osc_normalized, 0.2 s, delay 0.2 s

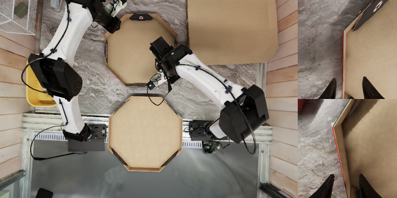R 268 -104 40, -1 -2 -100, 80 60 -2, 44. L 501 139 64, 21 -18 -96, -69 -73 -2, 42. Camera 139 -13 739, 2 0 -100, -3 -100 0

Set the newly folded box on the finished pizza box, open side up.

[-0.001, -0.002, -0.029, 0.003, 0.005, 0.028, 0.06, 0.001, -0.004, -0.036, -0.005, -0.005, -0.014, 0.06]
